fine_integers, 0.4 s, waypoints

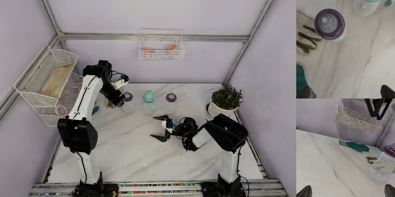R 285 23 127, 20 98 -1, 93 -19 31, 92. L 397 224 233, 24 -23 -94, -71 -71 -1, 89. Camera -143 82 870, 65 -3 -76, -2 -100 2
28497,2259,12717,-12190,-13753,-15746,9246,39682,22401,23253,27492,-11449,4851,8900

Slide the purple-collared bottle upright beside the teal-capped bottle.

28503,2249,12717,-12178,-13752,-15761,9320,39155,22220,23688,27344,-11403,4992,8978
